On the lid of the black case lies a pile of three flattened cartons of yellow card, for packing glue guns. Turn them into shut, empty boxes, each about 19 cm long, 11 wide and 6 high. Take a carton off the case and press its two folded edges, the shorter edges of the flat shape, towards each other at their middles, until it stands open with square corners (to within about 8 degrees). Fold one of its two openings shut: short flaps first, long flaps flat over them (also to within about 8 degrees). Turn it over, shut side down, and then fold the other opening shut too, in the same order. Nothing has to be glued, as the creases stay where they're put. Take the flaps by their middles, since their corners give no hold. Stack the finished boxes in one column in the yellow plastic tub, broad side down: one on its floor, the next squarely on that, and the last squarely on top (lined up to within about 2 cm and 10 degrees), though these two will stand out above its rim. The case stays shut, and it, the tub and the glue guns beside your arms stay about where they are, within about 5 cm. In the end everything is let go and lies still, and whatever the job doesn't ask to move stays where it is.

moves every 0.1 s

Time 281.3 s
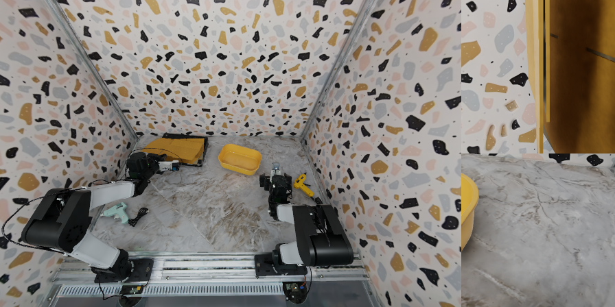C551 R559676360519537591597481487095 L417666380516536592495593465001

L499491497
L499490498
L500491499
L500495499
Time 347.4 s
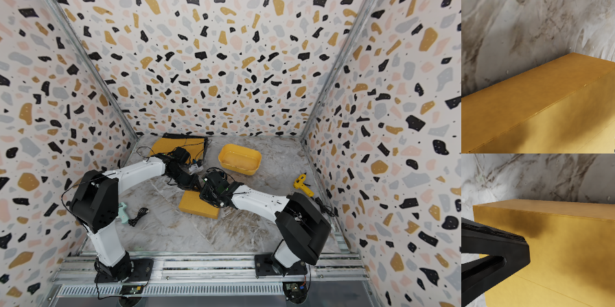C551 R470678329445578529577561481009 L467682338559580486575440473010

R557508496515499478507 L451488516536489504507
R568519497519500470523 L447496522547486505523
R574521501523501466517 L445496534557484505517
R573517504525501466522 L447491543560483505522
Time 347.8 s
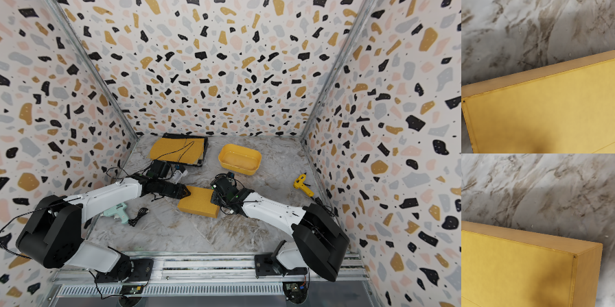C551 R486680329461581543588547491032 L451684334556581518581453464032

R570513506526502467514 L445491548560481507514
R559510507523502472514 L448494547550480509515
R548507507519502477508 L458488541542483507507
R529500507513500486500 L473480534532488506500
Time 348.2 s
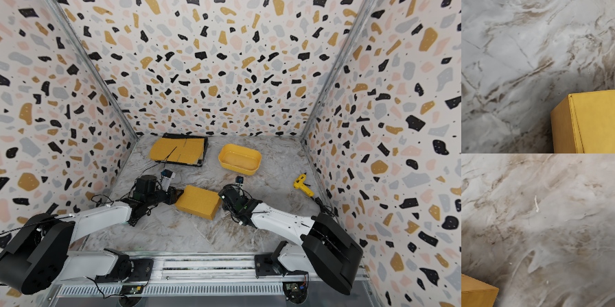C551 R505685330484577562598522498052 L438687342546565561588475459052

R516496506509500492500 L479482526521490505500
R509496503505500496500 L487483519514494503500
R507499500503500497500 L492484514511496501500
R508501499502500498500 L494486511509497501500
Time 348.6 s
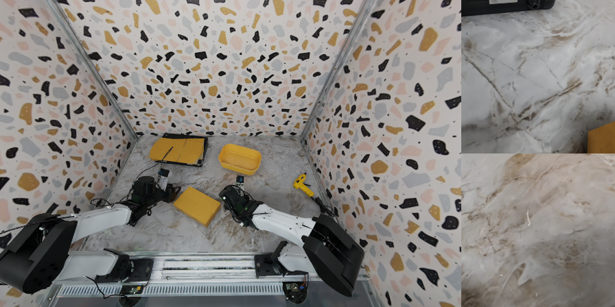C551 R506683332487574566598518499052 L434685345540560569591482462052

R507501499 L495489508507498501500
R506502498 L496490506506499500500
R504501499 L497493504504499500500
R503501499 L499494502
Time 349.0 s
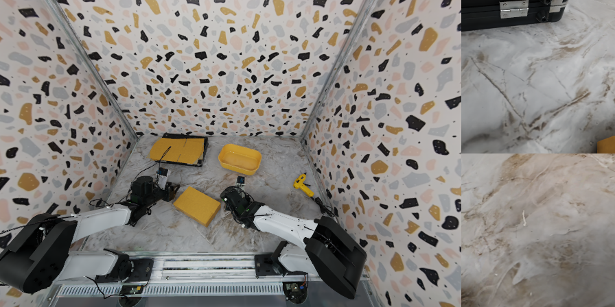C551 R507683332487573567599517500052 L433684347538558572592485463052

L501495501
L501496500
L501497500
L501499499
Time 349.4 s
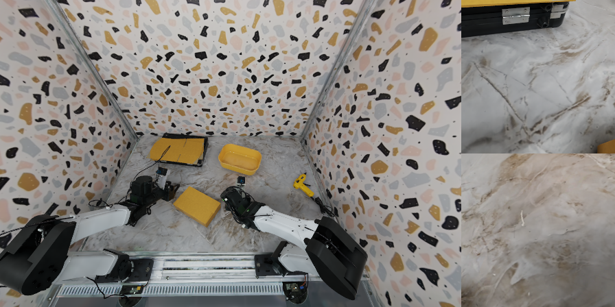C551 R507684332487573567599517500052 L433683347538556573592485463052

hold
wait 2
R497500495499503500500
R494500490499505500500
R490500479499511500500
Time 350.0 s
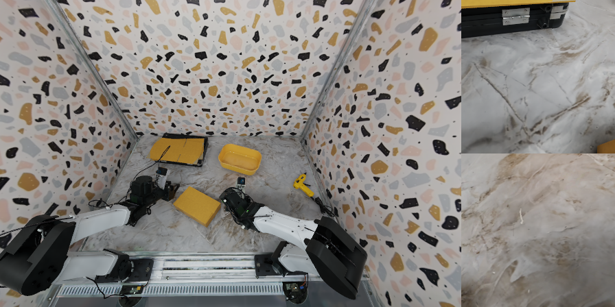C551 R507684330489573567599517498052 L433683347538556573592485463052

R485498470499515500500
R483497465499521500500
R487497463500526499500
R494500468500526498500 L501501500500502500500
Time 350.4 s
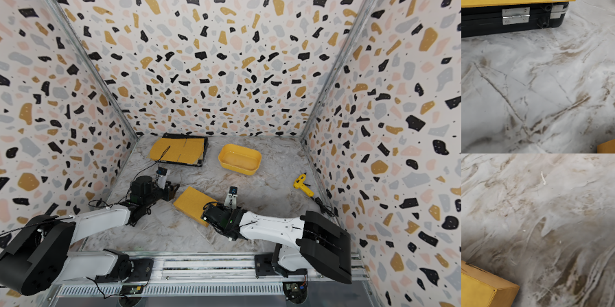C551 R498683320494573568598518489052 L433683347538556573592485463052

R502502473501524498500 L502502500500504500500
R508506484501520497500 L504504500500509500500
R507509491501515497500 L506507501499514500500
R504513497501510497500 L509511502499520499500
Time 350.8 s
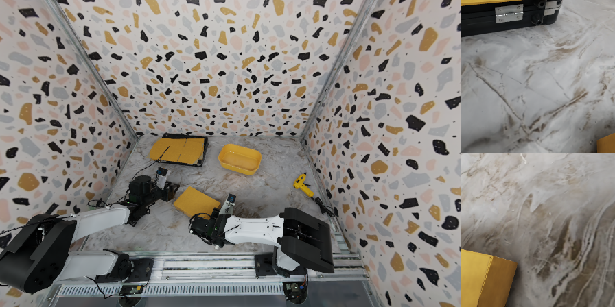C551 R496685313507574567594518471052 L433684347543557570589486457052

R500515501501506497500 L514512502499525499500
R498513502501503497500 L517508503501524498500
R496512503502502498500 L518504502503522498500
R495509504 L516506499502517498500
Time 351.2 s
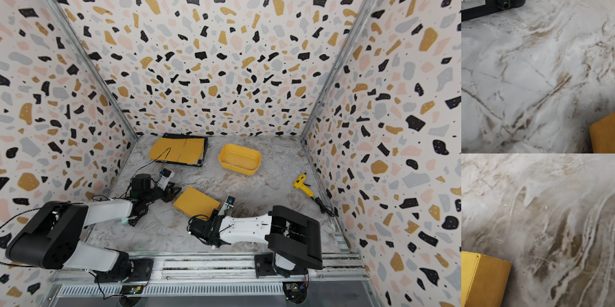C551 R495689313509573567593518468052 L436689347555559560580485442052

R495508504 L514507500502511498500
R493506505 L513504500502507498500
R491503506 L515501499502504498500
R489499507502501500500 L516500496501504498500
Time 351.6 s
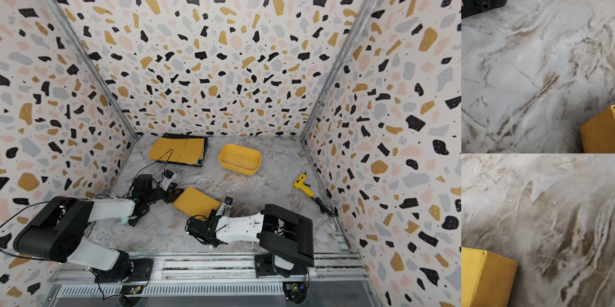C551 R493692314509573568593518468052 L439690346559557557576486437052

R488496507502501501500 L516503492499505497500
R489496506502501501500 L513505491497504497500
R487495507503501502500 L513506489496505497500
R488490508503501503500 L515501490495505497500
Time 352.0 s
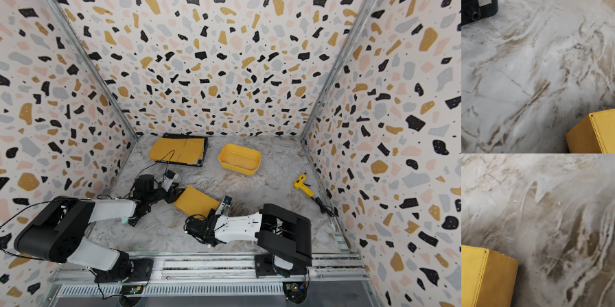C551 R493691315510573567593517468052 L440689346559556558575487435052

R488485510503501504500 L516497491495505496500
R492472514503500504500 L519483495495506496500
R493459517503500505500 L522470499495506496500
R495444521504499506500 L525455505496505496500
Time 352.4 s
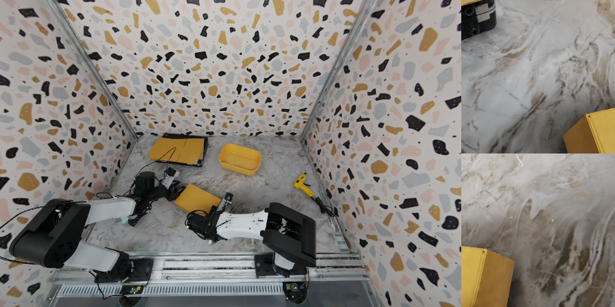C551 R495686317512573567593515467052 L442683349560555559575488435052

R496437523504498506500 L526450506495504496500
R501441527503496506500 L527459506492502497500
R505447531502495505500 L529468505489502498500
R509459537501493504500 L533482509488501498500
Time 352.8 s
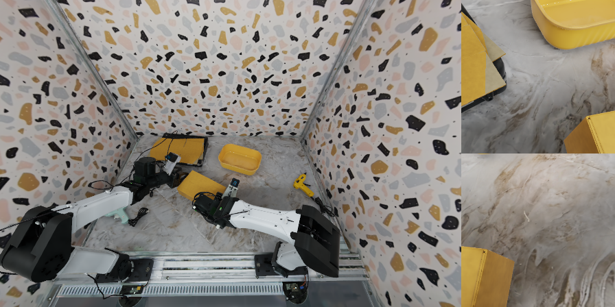C551 R500672324511572568593517467052 L447667356559551562576490435052

R511467541501491504500 L536490515488500498500
R512477546501489504500 L539503523489499499500
R511483549502488505500 L540511528489498499500
R511489551502486505500 L540512531491498499500
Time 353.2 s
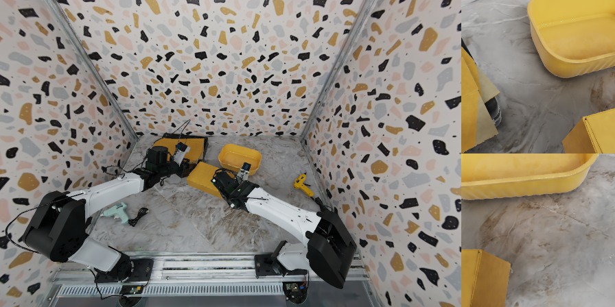C551 R513666340512573567593515467052 L457663367558554561578487438052

R510493551502485505500 L541509533493498499500
R510495551503484505500 L541506534495497498500
R510496551503484504500 L540505536496497498500
R510499552502484503500 L539506537496496499500
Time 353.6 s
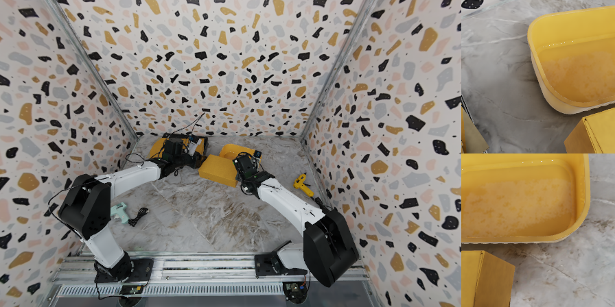C551 R525666355508573568594516471052 L469664379556554562579486441052

R510500553501484503500 L539507538496496499500
R511496555502485503500 L537509538496495500500
R514493556503486503500 L532512540495494501500
R517496554503488502500 L530517541495494501500
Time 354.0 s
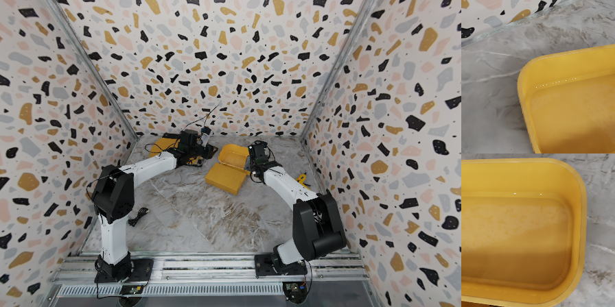C551 R534667371502574567596517478052 L482662393556552564580485442052

R517499552502489502500 L530521541495495502500
R516502548502491502500 L529525538494497502500
R515503545502492502500 L528527535494498503500
R509502536502493502500 L521527525493498503500
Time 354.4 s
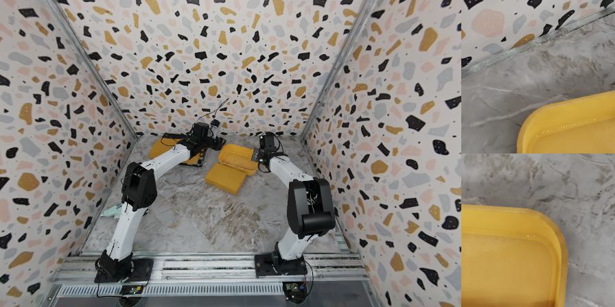C551 R543669384500574567597517480052 L492663407555551566581485444052

R505501530502493502500 L515527517493498503500
R498499520502494502500 L507526506492498503500
R493498514502495503500 L503523501493499503500
R491498510501495503500 L500522498494499503500
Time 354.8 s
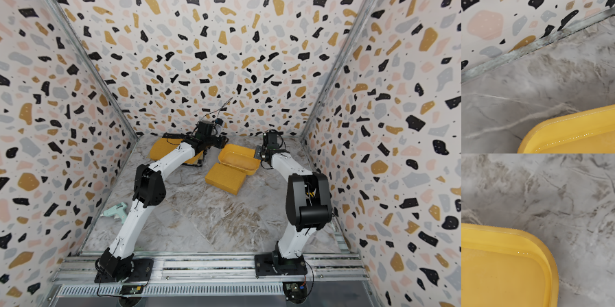C551 R545670388499574567597517482052 L494665410554553565582485445052

R491498509501496503500 L500519499495499502500
R492498509501496502500 L501518500496499501500
R493499508501497502500 L501517500496499501500
R494500507500497502500 L501516500497499501500
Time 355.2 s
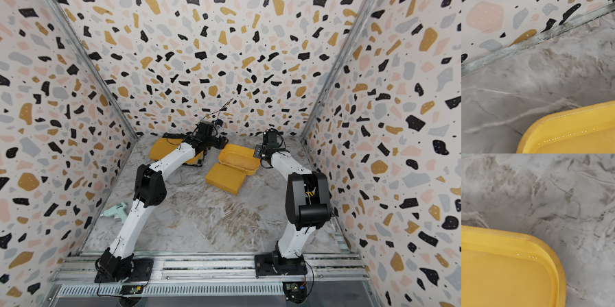C551 R544669390497573568597518485052 L494667410553555564582484446052

R495500504 L501512500
R497499502 L501505500
hold
L501496501
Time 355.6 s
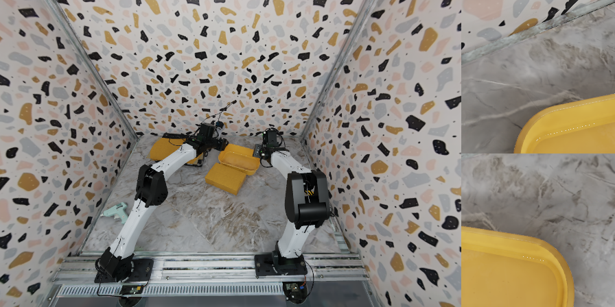C551 R543669390495573568597520486052 L494670410552557563583484446052

L500496501
L500498501
hold
hold
R498503493 L496502495
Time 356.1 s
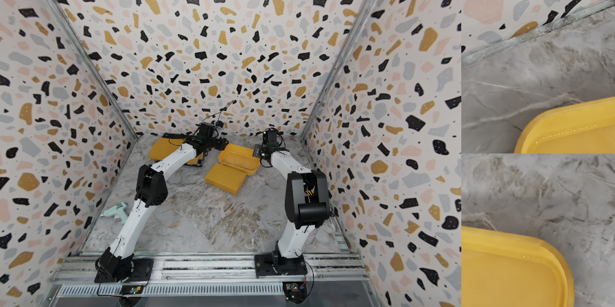C551 R543669390495573568597520486052 L494670410552557564583484446052

R496505487500502499500 L492504489
R491510474500503499500 L483506477500501500485
R487512461500504499500 L478489470504502498485
R483507455502505500500 L476468468509502495480
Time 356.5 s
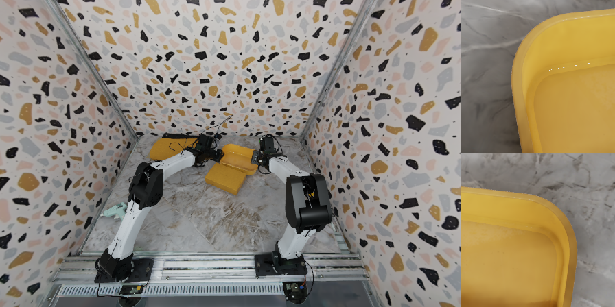C551 R540676381496577564597517486052 L488687399548567556584483448035

R483502456505507500500 L477455471513502492487
R485502457506509500500 L475459471514503493481
R486506456505509500500 L472472470512503494488
R489507459504510500500 L473481471510503495487
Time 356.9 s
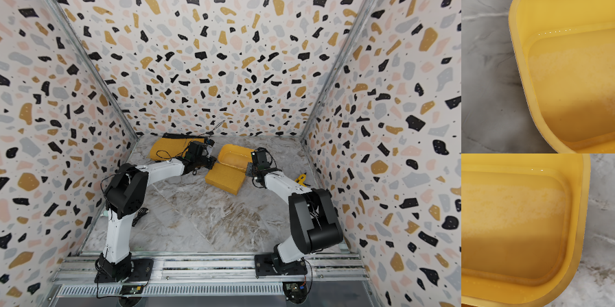C551 R534678368497576565597517484052 L481683387550564559583484447014

R491507463504510500500 L475484473509504495493
R495508474504509500500 L484483482509504495492
R498511481504508500500 L490484488509503495500
R501516491504508500500 L498489496509503495500
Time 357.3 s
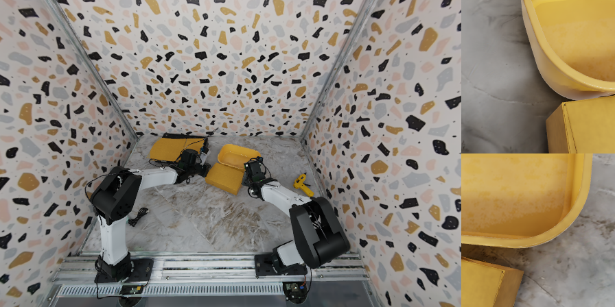C551 R529683357501576565597516480052 L474688378551563559582484446000

R502519496504507500500 L501496497508503496500
R502520500504505500500 L503499499507503496500
R502523500503504500500 L504504499506502497500
R501519500503504500500 L505509498504502498500
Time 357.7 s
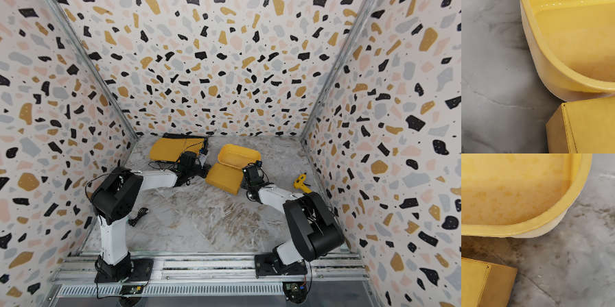C551 R529689357502575566596516479052 L475688379553558562582484445000

R499515501503504500500 L504514496502502499500
R495508503503503500500 L505511494
R494505503502503500500 L507506493
R493502503502502501500 L509503491501503499500
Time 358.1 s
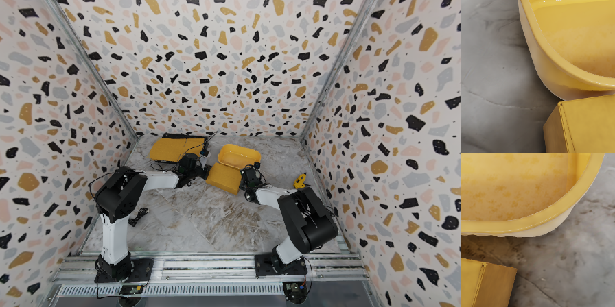C551 R528692358503575566596515478052 L475690379553557562582485444000

R490499504503501503500 L510504489501504499500
R491497503503500503500 L510504486500503499500
R492496501504499504500 L513504483500503499500
R496496498504497504500 L515504477499502499500
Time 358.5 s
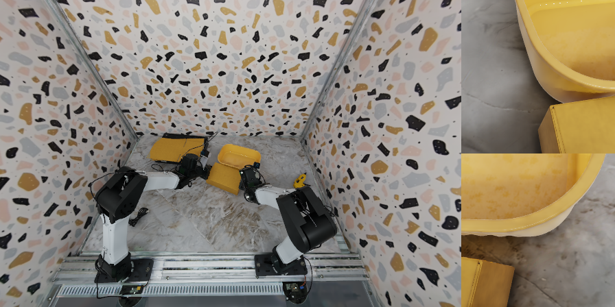C551 R528692358504575566596515477052 L476690379552556564582486445000

R500496494504496504500 L518504471499501499500
R504496490503495504500 L521504464498501499500
R506495488503494503500 L523504461497501499500
R504495490503494503500 L521501463497502498514
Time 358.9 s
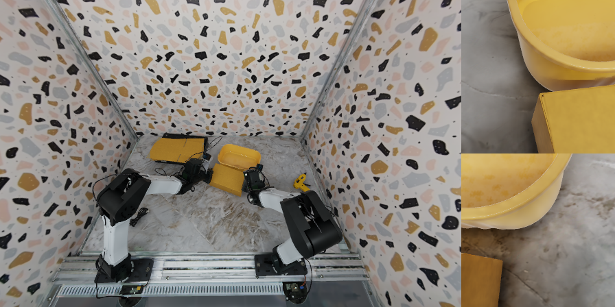C551 R531693355503575567596516478052 L478692375548556567585488449000

R499495491503493503500 L517496469497503497507
R495495495503494504500 L512496475497504497513
R492494497503494504500 L512495479498506497507
R491495499503496504500 L508495483498506497518
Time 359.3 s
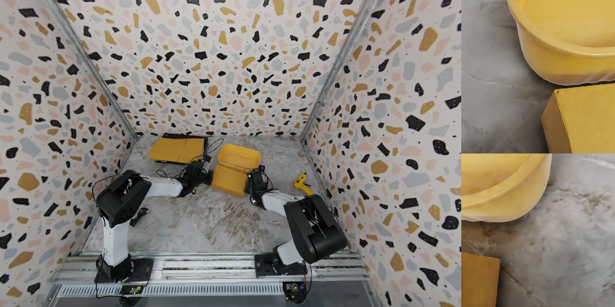C551 R533693353502575566597514481052 L478692372546557568587488452014

R489495499503496504500 L508495484498507496513
R489495499503496505500 L507495485498508496519
R489495499503496505500 L508495485498509496513
R489495499503496505500 L509495485498509496519
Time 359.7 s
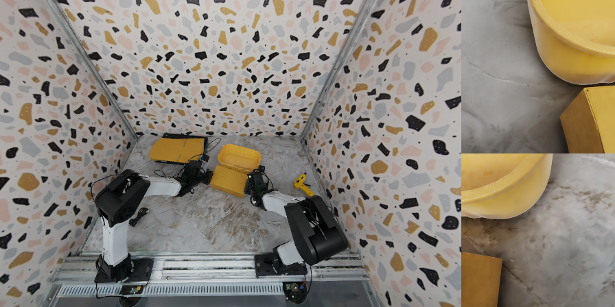C551 R533693353501575566597515482052 L475693374544557569588488454041

R490495501503497504500 L509495485498510496513
R490494503503497504500 L512495484498510496509
R491494505503498503500 L515494482499511496500
R492494505503498503500 L517493481499511496500
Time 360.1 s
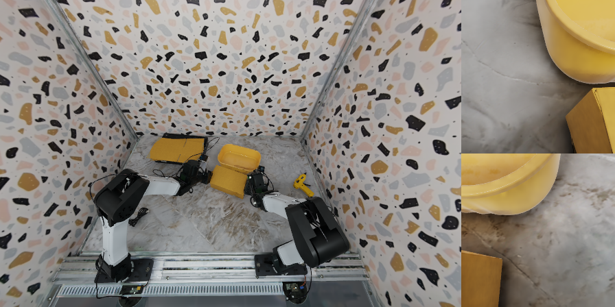C551 R532692352499574567597517484052 L474693374544557569588487455051

R492495505503498503500 L519493480499511496500
R492495505503498503500 L519493480499511496500
R493495504503498503500 L519493480499511496500
R493495504503498503500 L519493480499511496500
R493495504502498503500 L519493480499511496500
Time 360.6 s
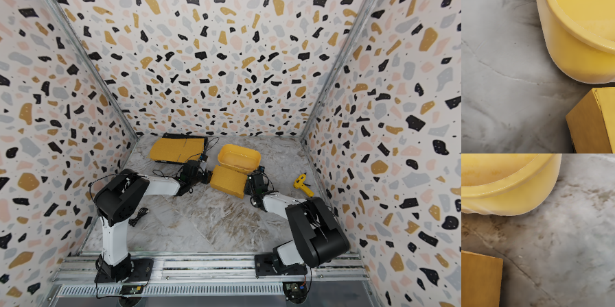C551 R532692352498574567597517484052 L474693374544557569588487454051

R493495504502498502500 L519493481499511496500
R493495505502499502500 L519493482498511496500
R494495505502499502500 L520493485499511496500
R494495505502499502500 L520493486498510496500
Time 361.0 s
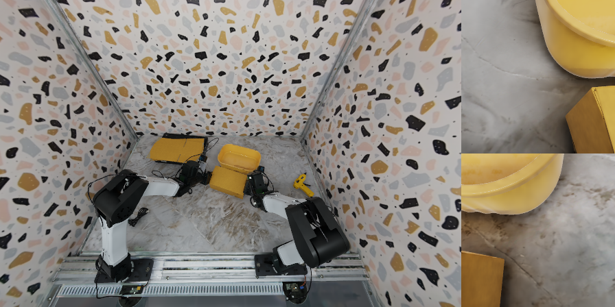C551 R532692352498574567597517484052 L473693373544557569588488454051

R494495505502499502500 L520493486498510496500
R494495505502499502500 L520493486498510496500
R494495505502499502500 L520493486498510496500
R494495505502499502500 L520493486498510496500
R494495505502499502500 L520493486498510495500
R494495505502499502500 L520493486498510495500
R494495505502499502500 L520493486498510495500
R494495505502499502500 L520494486498510496500
R500500500500500500500 L500500500500500500500
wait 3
R500500499 L500499498500502499500
R500500497501500501500 L499499497499504498500
R501501495 L497499495499506497500
R502502493501499502500 L495499493497509495500
R505502492 L494497492497511495500
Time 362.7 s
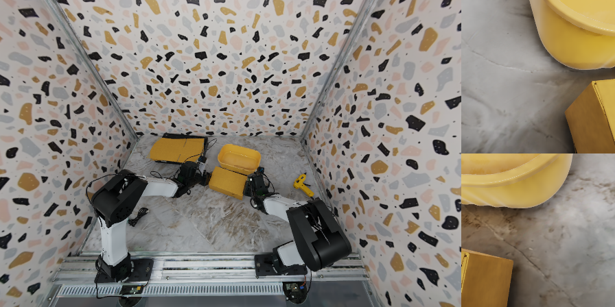C551 R530692351494573568597520487052 L473694372548557567586486451052

R508503491501501501500 L493495494498511494500
R510504492 L493493496499510494500
R512504494 L493491499500508495500
R513503497499504498500 L494490502501505496500
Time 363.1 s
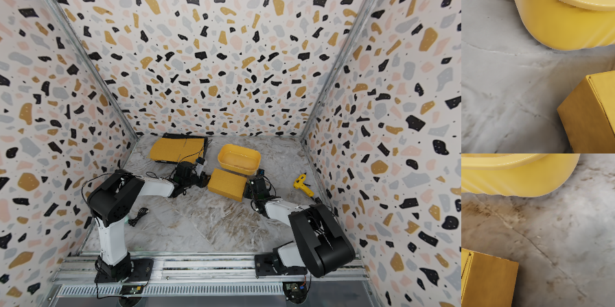C551 R529692349489571569596524490052 L472695368557557558579479443052

R513503498499504497500 L495490505502503497500
R513504498499504497500 L495489506503501498500
R513504498499504497500 L495489506503500498500
R513504498498504497500 L495490506503500498500
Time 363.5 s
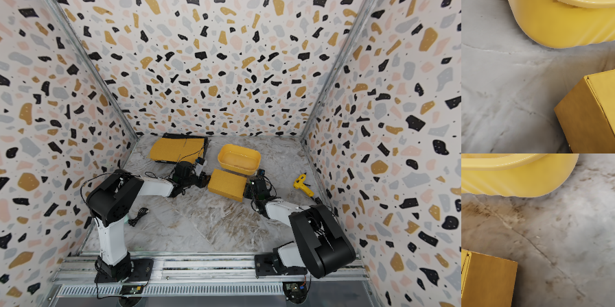C551 R529692349489571569596525490052 L472694368560557557577478441052

R512504498498504497500 L495490507503499498500
R510504498498503497500 L495493508503498499500
R509504497498503497500 L495496507502498500500
R507504497498502497500 L495498506
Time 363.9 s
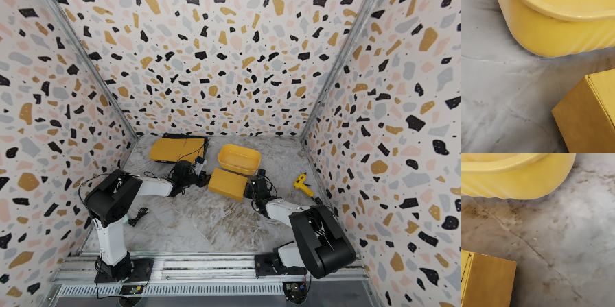C551 R530692349489571570596525489052 L473693368562555556576477439052

R506504497498502497500 L495499505
R506504497498502497500 L495499505501497501500
R506504497498502497500 L496500505501497501500
R505504497498501498500 L496501504500497501500
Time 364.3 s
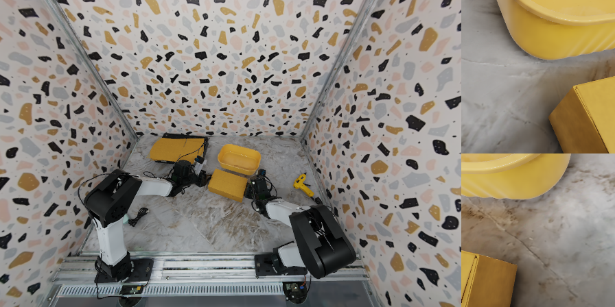C551 R531692349490571570596524489052 L473692368562554557576477439052

R504503498 L496501504
R502502498 L496501503
R500502499 L497502502
L499501501
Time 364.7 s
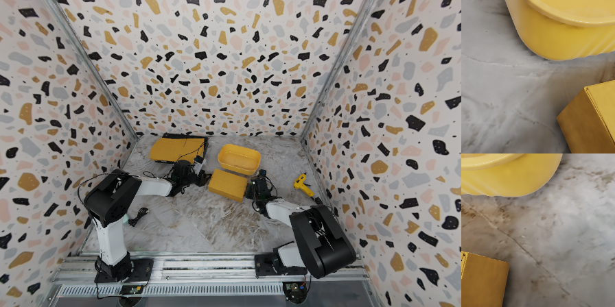C551 R532693348492572569597523487052 L472692369560554558577479440052

hold
hold
R497501501 L502501499
R494501501 L504501498
R491500503 L506501497
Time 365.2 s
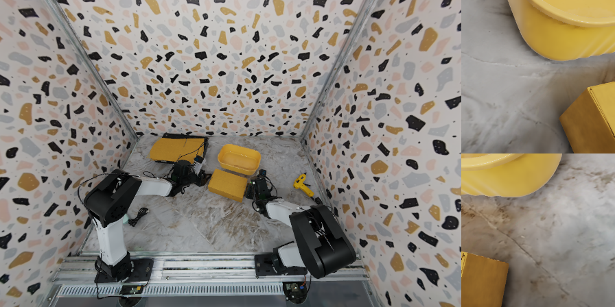C551 R532693348492572569597522488052 L471692369560555559578479441052

R488500505 L509501495
R487499506501500502500 L511500494499502499500
R488496508502500503500 L513500493499504499500
R489493509503500504500 L513500493499504498500
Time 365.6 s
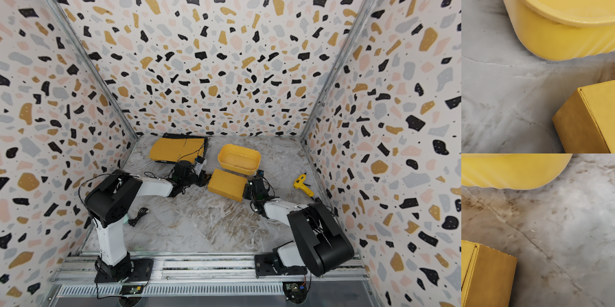C551 R529693348492573568597521489052 L473692369560555559578479441052

R488492510503499504500 L512499493499504498500
R489492510503499504500 L511500493499504498500
R489492510503499504500 L511500493499504498500
R489492510503499504500 L511500493499504498500
R489492510503499504500 L511500493499504498500
R489493510503499504500 L511500493499504499500
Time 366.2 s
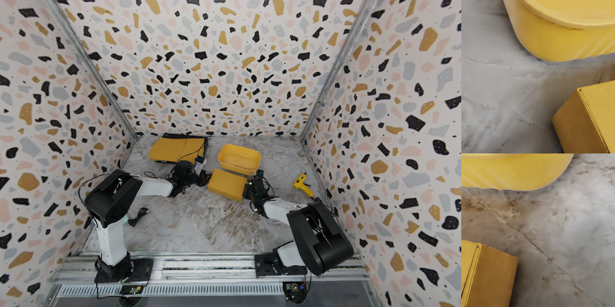C551 R529693348493573568597521488052 L473692369560555559578479441052

R490493509503499504500 L512500493499505498500
R490493507503499504500 L512500493499505498500
R490493506503498504500 L511500492499505498500
R491493506503498504500 L511501492499505499500
